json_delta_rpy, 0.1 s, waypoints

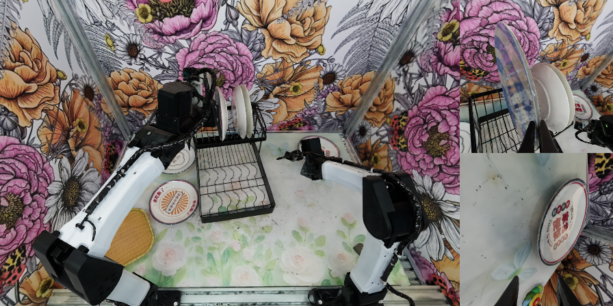R 472 -302 79, 59 -37 -72, 62 -37 70, 38. L 443 104 416, 88 -39 -26, -33 -91 24, 6. Camera -65 57 794, 65 -1 -76, -1 -100 0

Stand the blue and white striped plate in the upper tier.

{"right": {"position": {"x": 2.1, "y": -1.0, "z": -1.5}, "rotation": {"roll": 0.2, "pitch": -0.1, "yaw": -0.1}, "grip": 0.42}, "left": {"position": {"x": 3.5, "y": -2.0, "z": -5.3}, "rotation": {"roll": 0.3, "pitch": -1.4, "yaw": 0.4}, "grip": 0.00}}
